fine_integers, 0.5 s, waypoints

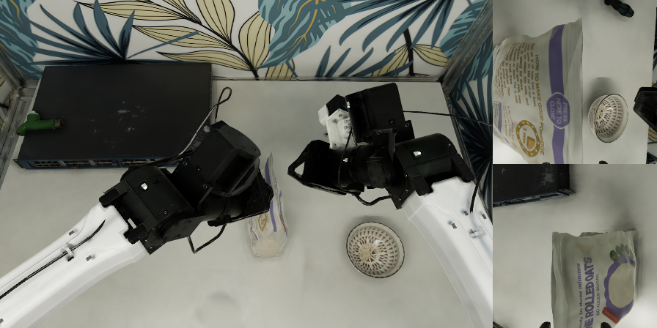R 348 -134 241, 33 52 -79, 3 -84 -54, 30. L 307 -64 239, 37 -51 -78, 4 -83 56, 30. Camera 54 -41 818, 47 0 -88, -1 -100 0
34796,-13433,24062,-25304,935,-4387,3041,30711,-6391,23919,25124,2038,4709,3029

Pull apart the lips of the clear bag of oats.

34533,-12711,23856,-25062,723,-3956,3048,30418,-6536,23658,25234,2043,4511,2987
